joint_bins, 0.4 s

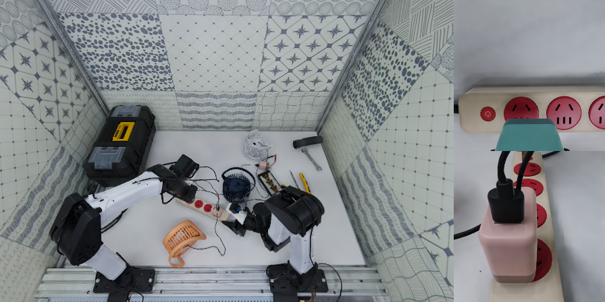R joints 32 112 11 74 -31 -14, 228 -56 22, 37 85 -39, 91 -41 -2, 46. L joints -38 93 67 -46 -4 -11, 293 103 102, 25 -13 -96, -41 -91 1, 40. Camera -100 -50 884, 62 0 -78, 0 -100 0

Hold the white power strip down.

128 128 128 128 128 128 114 132 130 123 134 129 131 0
